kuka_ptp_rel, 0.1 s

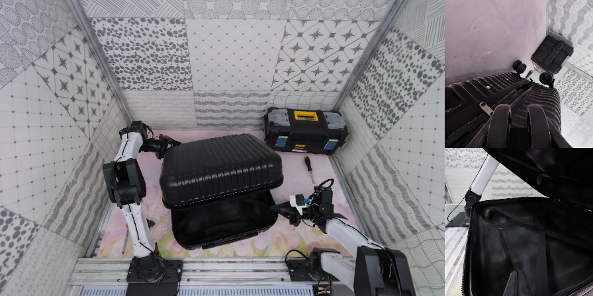R joints -5 63 16 -1 -84 -51, 189 -152 144, 16 98 -8, 99 -16 2, 0. L joints 11 126 111 -67 60 -35, 472 257 159, 24 -84 -49, 57 -28 77, 45. Camera -106 62 887, 62 -1 -78, -1 -100 1

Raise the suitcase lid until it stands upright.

R: PTP_REL {A1 0.60, A2 -0.34, A3 1.85, A4 1.80, A5 0.53, A6 4.18}
L: PTP_REL {A1 0.08, A2 0.04, A3 -0.12, A4 0.01, A5 0.01, A6 0.15}
L: GRIP(0.0)
